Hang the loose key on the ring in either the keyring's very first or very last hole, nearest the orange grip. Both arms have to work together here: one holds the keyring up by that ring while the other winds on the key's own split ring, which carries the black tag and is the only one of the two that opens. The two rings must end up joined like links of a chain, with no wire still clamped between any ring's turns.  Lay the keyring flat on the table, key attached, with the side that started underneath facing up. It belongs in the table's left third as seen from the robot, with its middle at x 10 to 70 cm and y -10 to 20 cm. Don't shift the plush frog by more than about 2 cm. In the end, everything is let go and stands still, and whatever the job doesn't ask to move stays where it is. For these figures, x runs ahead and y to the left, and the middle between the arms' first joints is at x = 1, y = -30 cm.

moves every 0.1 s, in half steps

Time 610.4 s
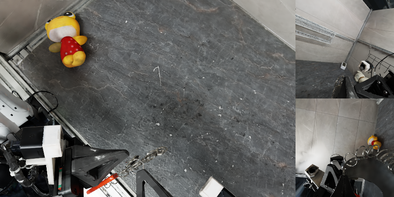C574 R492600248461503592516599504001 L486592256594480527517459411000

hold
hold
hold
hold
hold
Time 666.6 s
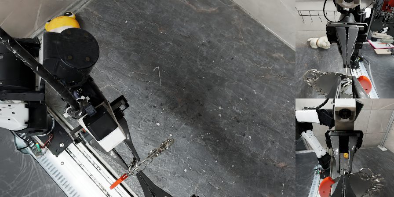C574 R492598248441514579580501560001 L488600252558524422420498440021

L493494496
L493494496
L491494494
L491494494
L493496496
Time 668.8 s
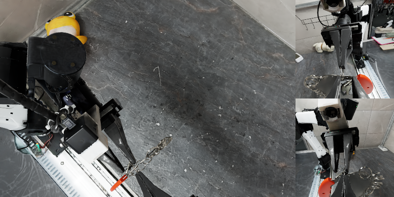C574 R492598247440514579580501560001 L487599251561523424421514440021

R503502503 L497500497504500493500
R503502503
R504502501
R503502503
R503502503
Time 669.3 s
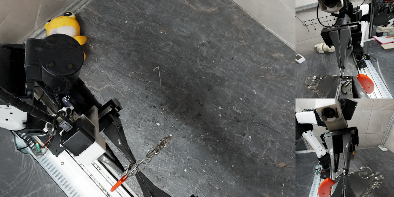C574 R492598247440514579580501560001 L487599251562523425422517440021

R503502503
hold
R503502503
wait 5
L496498499
L494498497
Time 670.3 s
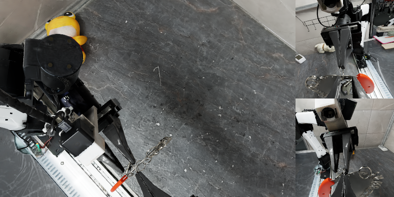C574 R492598247440514579580501560001 L487599251562523425422518440021

L494498497
L496498496
L494498494499502501507
L494498494
L494498494
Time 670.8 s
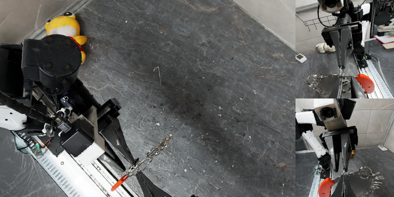C574 R492598247441514579580501560001 L487599251563523426423518439017

L493498493499504501507
L493498493
L493498493
L491498492499504501507
L491498492
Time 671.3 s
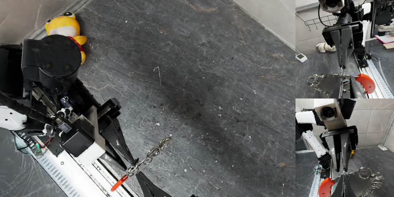C574 R492599247441515579580501560001 L487599251564523427423518439014

L490498493
L490496493497506503507
L490496493497506503500
L489496492497506503500
L489498492497506503507
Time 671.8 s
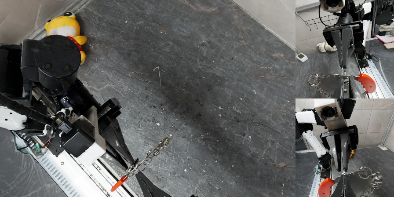C574 R492599247440515579580501560001 L487599251564524427423519438012

L489496492497506503500
L489496492497506503500
R503498503 L490496490496506501507
R503496503 L490496490496508501500
R480496492501490501500 L510498504
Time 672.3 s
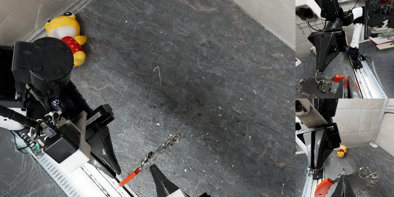C574 R497599250450516585586500550001 L482598248558522421418517445007

R466494483500480503500 L527506515501490501507
R465494482500480503500 L528506517503488500500
R469494483500480503500 L524502515504488499500
R473498485500482503500 L518498515504488496507
R480498489500486503500 L516496513504490496500
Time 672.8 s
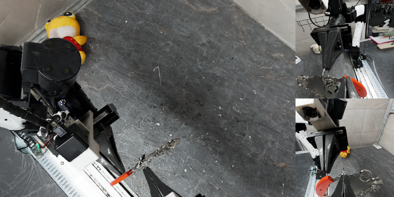C574 R494599249445515582583500555001 L484600249559523423420516443003

R487500493500490503500 L510494510501494496500
R493500496 L506496506500498497507
L501496501
hold
L497498497500502500507
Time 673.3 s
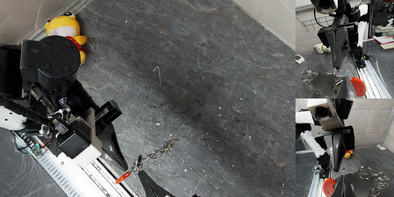C574 R493598248442515580581501559001 L485599250562523425421517441000

hold
R503502503
R501504501
R501504501
R503504503
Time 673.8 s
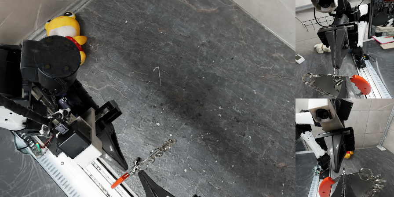C574 R493598248442514580581501559001 L486599250562523425421517441000

R503506503
R501506501
R503506500
R503506500
R503506500
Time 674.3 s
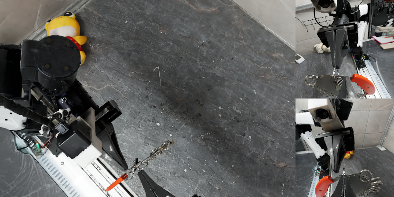C574 R493598248442514580581501559001 L485599250562523425421517441000

R500506500
R500506500
R501504501
hold
hold
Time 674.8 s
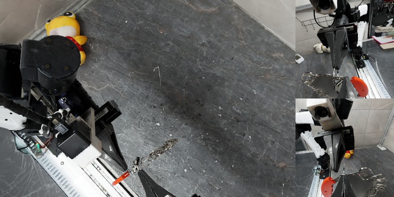C574 R493598248442515580581501559001 L485599250561523424421517441000

hold
hold
hold
hold
hold
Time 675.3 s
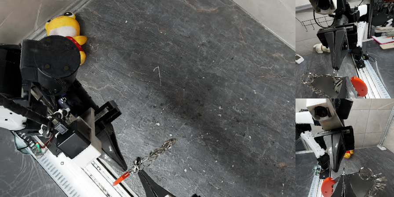C574 R493598248442515580581501559001 L485599250561523424421517441000

hold
hold
hold
hold
hold
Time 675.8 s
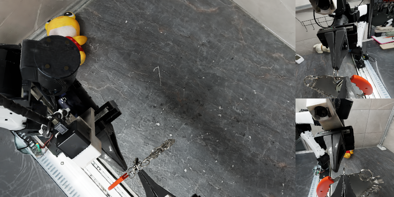C574 R493598248442515580581501559001 L485599250561523424421517441000

hold
hold
hold
hold
hold
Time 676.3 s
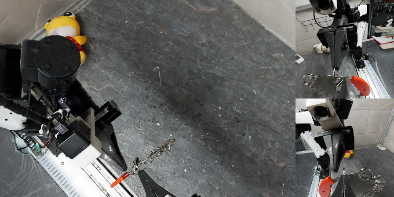C574 R493598248442515580581501559001 L485599250561523424421517441000

hold
hold
hold
hold
hold
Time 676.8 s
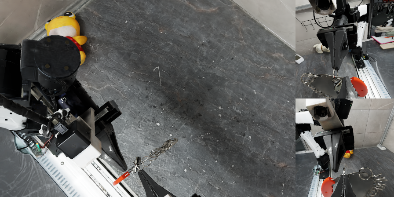C574 R493598248442515580581501559001 L485599250561523424421517441000

hold
hold
hold
hold
hold
